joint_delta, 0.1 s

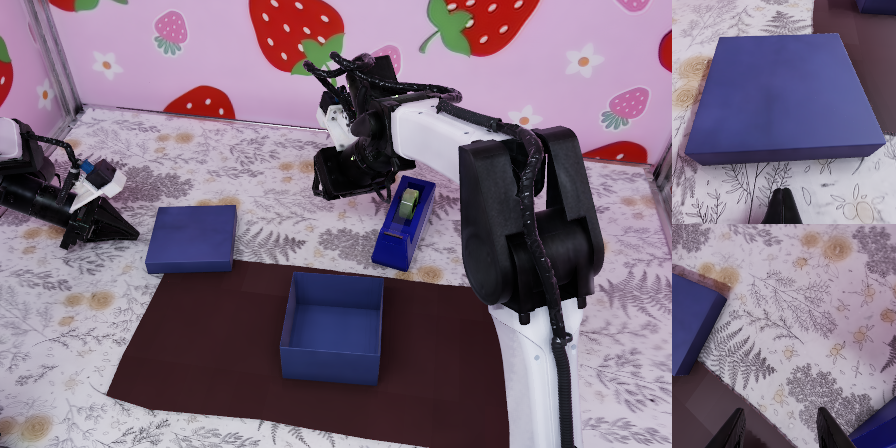R joints 27 120 99 -34 -15 -2, 454 -17 125, 37 47 -80, 60 -78 -19, 45. L joints 20 137 93 -64 58 110, 403 300 23, 13 -85 -50, -99 -16 1, 0. Camera -218 -131 714, 71 11 -70, 16 -99 1

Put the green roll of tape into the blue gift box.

R480487539422613602501
